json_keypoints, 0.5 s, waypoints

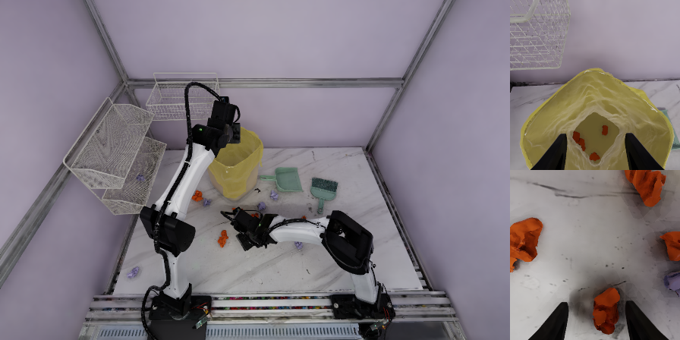R 243 83 23, 32 24 -92, 60 -80 0, 53. L 503 152 347, 80 -2 -60, -3 -100 -1, 51. Camera -127 61 904, 63 -1 -78, -1 -100 0
{"right": {"points": [204.0, 54.5, 132.5, 220.8, 112.3, 22.4, 264.9, 53.7, 22.8]}, "left": {"points": [406.7, 153.8, 418.4, 501.6, 115.9, 346.1, 503.8, 187.2, 346.9]}}

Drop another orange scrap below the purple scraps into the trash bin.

{"right": {"points": [207.7, 51.5, 130.7, 224.8, 109.0, 20.4, 269.3, 50.0, 21.3]}, "left": {"points": [406.3, 154.9, 418.5, 501.2, 116.8, 346.1, 503.4, 189.1, 347.1]}}
